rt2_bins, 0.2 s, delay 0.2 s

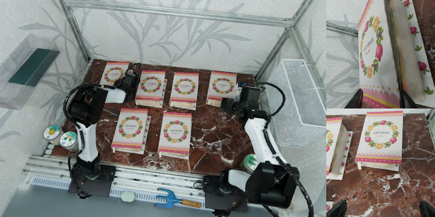R 341 -321 188, 70 -3 -72, -5 -100 0, 93. L 479 281 84, 69 54 -49, -9 -61 -79, 45. Camera -183 -19 918, 54 3 -84, 9 -100 2

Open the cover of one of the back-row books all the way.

0 128 128 128 128 128 128 0 128 128 128 128 128 129 134
